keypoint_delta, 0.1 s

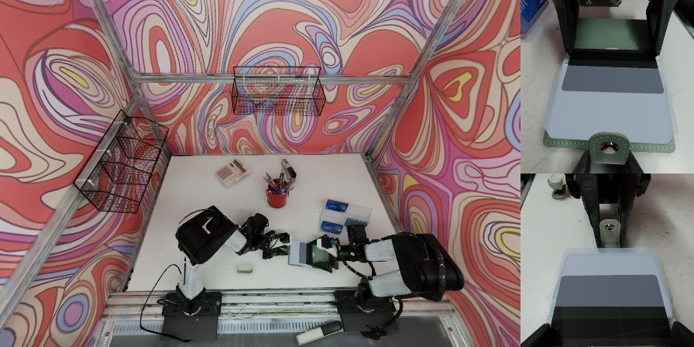R 218 862 292, -89 44 13, 14 1 99, 84. L 108 875 310, 86 51 -9, -9 -1 -100, 21. Camera 888, 0 77 63, 100 -1 0

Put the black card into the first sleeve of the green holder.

R494501499504508508505507497 L500500500501500507499500493
